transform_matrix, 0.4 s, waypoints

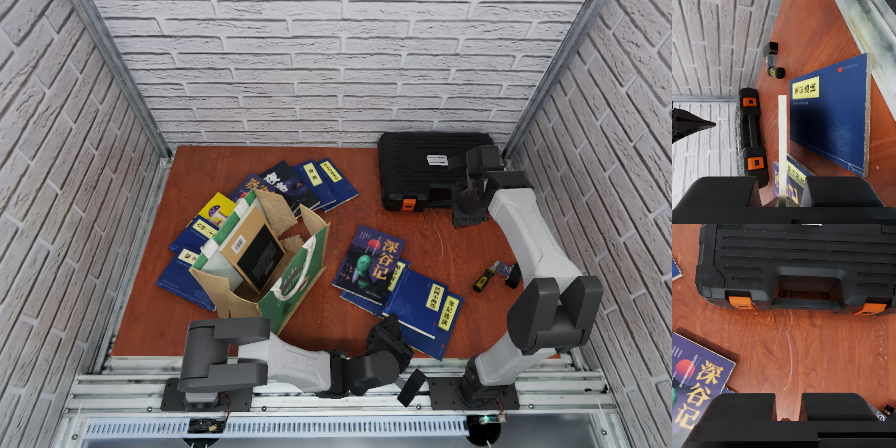R 359 -288 168, 43 1 -90, 4 -100 0, 0. L 151 -119 95, 63 -69 -36, -33 18 -93, 6. Camera -118 25 928, 54 -1 -84, -1 -100 1
right matrix: 0.904 0.038 0.425 0.359 0.035 -0.999 0.014 -0.288 0.426 0.002 -0.905 0.168; gripper: 0.000
left matrix: -0.698 -0.333 0.634 0.151 -0.706 0.177 -0.685 -0.119 0.115 -0.926 -0.359 0.095; gripper: 0.006

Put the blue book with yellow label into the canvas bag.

right matrix: 0.903 0.039 0.427 0.359 0.036 -0.999 0.014 -0.288 0.427 0.003 -0.904 0.168
left matrix: -0.578 -0.467 0.669 0.158 -0.790 0.115 -0.602 -0.018 0.205 -0.877 -0.436 0.212; gripper: 0.000
